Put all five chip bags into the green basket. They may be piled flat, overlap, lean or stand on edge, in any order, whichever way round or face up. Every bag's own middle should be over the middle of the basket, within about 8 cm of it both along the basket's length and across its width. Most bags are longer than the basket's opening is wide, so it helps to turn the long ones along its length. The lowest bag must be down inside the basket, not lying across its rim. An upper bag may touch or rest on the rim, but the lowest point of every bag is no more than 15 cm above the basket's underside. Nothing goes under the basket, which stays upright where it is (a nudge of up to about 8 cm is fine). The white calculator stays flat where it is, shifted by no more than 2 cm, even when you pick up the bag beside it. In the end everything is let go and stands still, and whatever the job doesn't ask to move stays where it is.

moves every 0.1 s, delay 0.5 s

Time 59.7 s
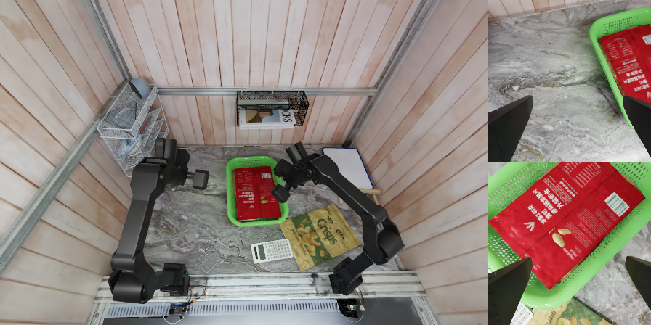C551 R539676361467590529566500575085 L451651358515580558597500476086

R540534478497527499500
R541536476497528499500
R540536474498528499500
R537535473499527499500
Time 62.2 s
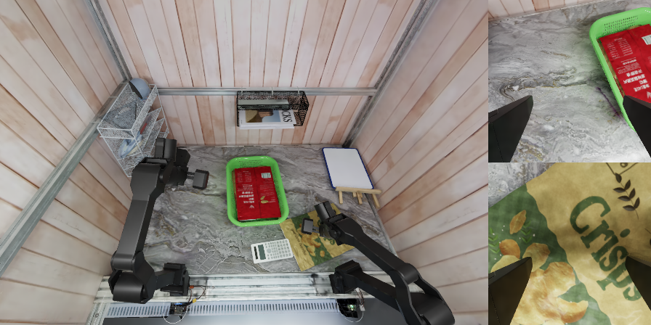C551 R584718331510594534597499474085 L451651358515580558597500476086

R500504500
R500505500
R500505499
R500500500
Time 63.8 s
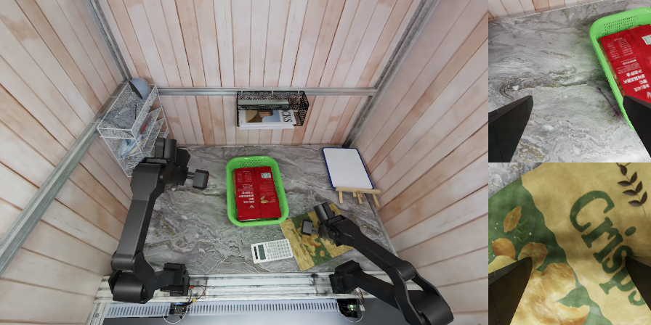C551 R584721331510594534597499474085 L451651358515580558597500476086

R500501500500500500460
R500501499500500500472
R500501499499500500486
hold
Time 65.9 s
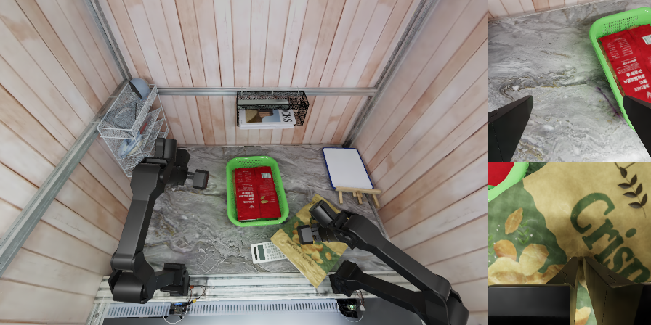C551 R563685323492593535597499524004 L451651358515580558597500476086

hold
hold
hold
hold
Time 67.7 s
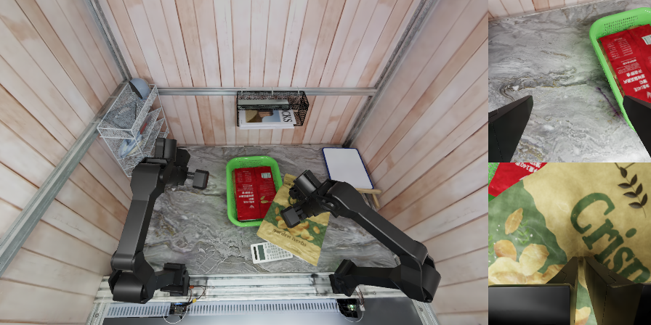C551 R547672336482594530586500551004 L451651358515580558597500476086

R461522547500484501497
R466525544501485501497
R472527538501486501497
R477525531501489501497
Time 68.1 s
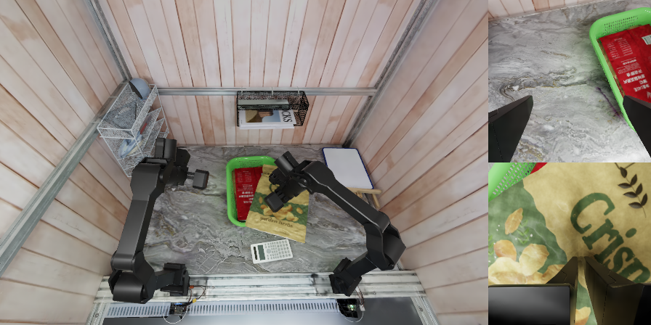C551 R531675353477594524573500568004 L451651358515580558597500476086

R483520523500492500497
R490512514500495500497
R496505505
hold
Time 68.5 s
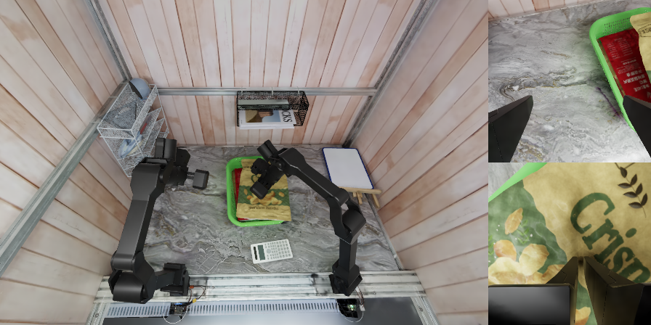C551 R517685371471594519557501582004 L451651358515580558597500476086

hold
hold
hold
R500509500
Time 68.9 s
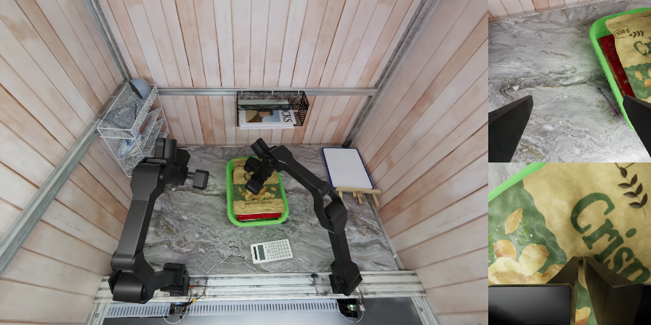C551 R513691377469594516550501586004 L451651358515580558597500476086

R500527502
R500533501
R500520500
R500504500
hold
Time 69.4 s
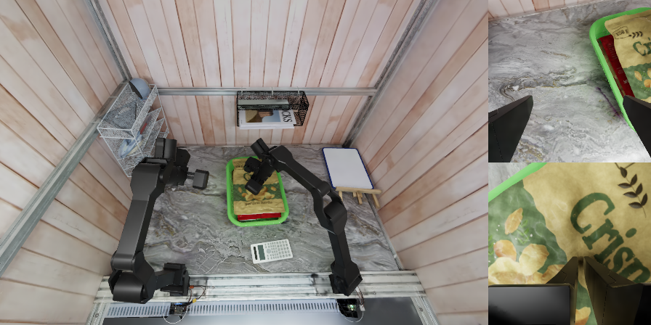C551 R513692377469594516550501586004 L451651358515580558597500476086

hold
hold
hold
R500500500500500500523
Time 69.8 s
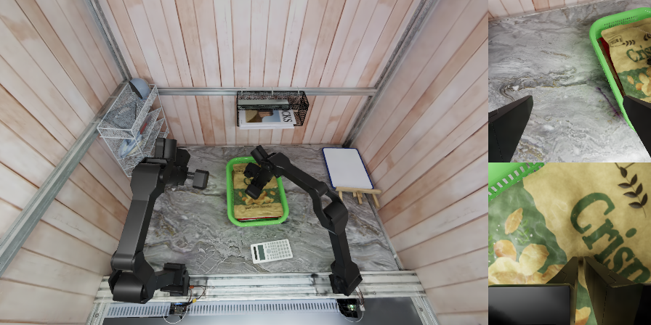C551 R513701378469594516550502586004 L451651358515580558597500476086

R500500500500500500523
R502486499500500500518
R503472499
R515459496503508502540
R528454493505515504540
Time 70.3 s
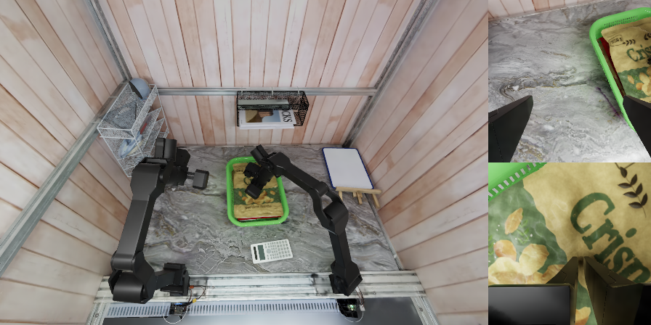C551 R513700378469594516550502586008 L451651358515580558597500476086

R540458489505519505540
R546464488505520505524
R548468487505520504510
R548468487505520504500
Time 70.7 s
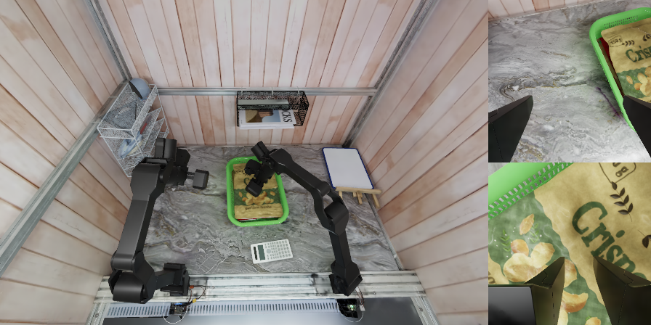C551 R515691376469593518552501586040 L451651358515580558597500476086

R548467487506519504500
R548468487506519504500
R529481492503512503500
R510494497501505501500
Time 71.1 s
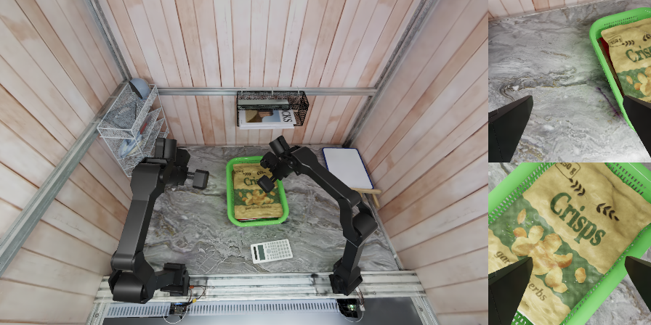C551 R532675372470589534574499568085 L451651358515580558597500476086

hold
hold
hold
hold
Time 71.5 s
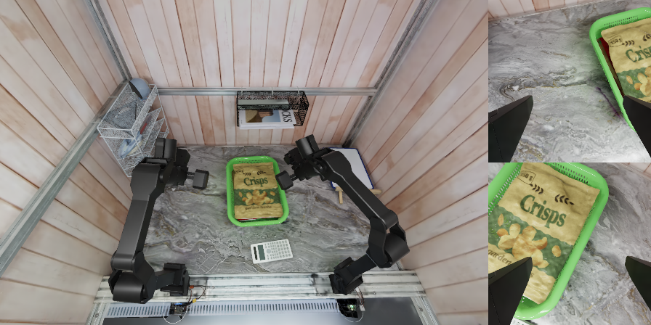C551 R549662368476585548588498547085 L451651358515580558597500476086

hold
hold
hold
hold
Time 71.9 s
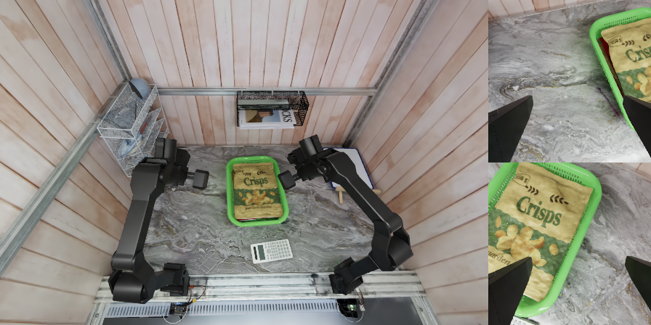C551 R549663367476585547588498548085 L451651358515580558597500476086

hold
hold
hold
hold
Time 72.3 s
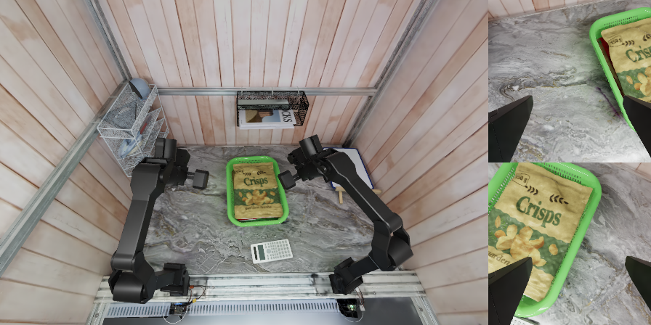C551 R549663367476585547588498548085 L451651358515580558597500476086

hold
hold
hold
hold
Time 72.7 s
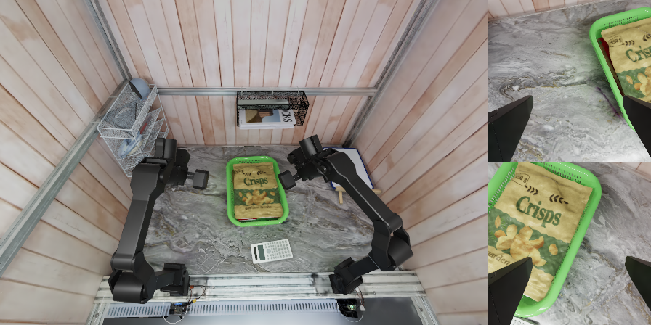C551 R549663367476585547588498548085 L451651358515580558597500476086

done
